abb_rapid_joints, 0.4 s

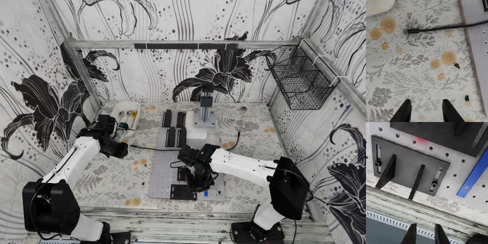R joints 50 90 65 -64 -11 40, 150 -74 99, -13 14 -98, 16 -97 -16, 20. L joints -8 88 70 -54 6 14, 334 249 146, 32 -12 -94, -37 -93 -1, 38. Camera -128 -11 869, 65 -3 -76, -7 -100 -2
T_ROB_R: MoveAbsJ [50.1,90.1,65.1,-63.6,-11.4,40.5], vmax, fine, tool0;
T_ROB_R: g_MoveTo 19.5;
T_ROB_L: MoveAbsJ [-7.5,87.8,70.5,-53.8,5.6,14.1], vmax, fine, tool0;
T_ROB_L: g_MoveTo 38.1;

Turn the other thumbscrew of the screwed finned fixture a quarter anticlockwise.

T_ROB_R: MoveAbsJ [49.6,88.8,58.1,-53.8,-8.7,51.6], vmax, fine, tool0;
T_ROB_R: g_MoveTo 19.9;
T_ROB_L: g_MoveTo 38.2;
